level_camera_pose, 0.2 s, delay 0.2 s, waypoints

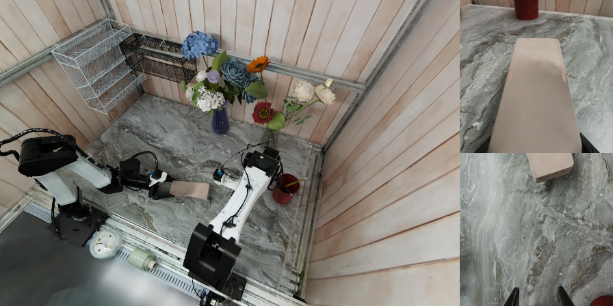R 31 675 292, -32 94 12, 38 2 92, 29. L -233 797 381, 94 34 -8, -8 1 -100, 64. Camera 860, 1 82 58, 100 -1 0
R508669323468594512538502592029 L442699345594534492492501400064

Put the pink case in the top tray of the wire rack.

R508669323468594512539502592030 L421680355593534515516500401050
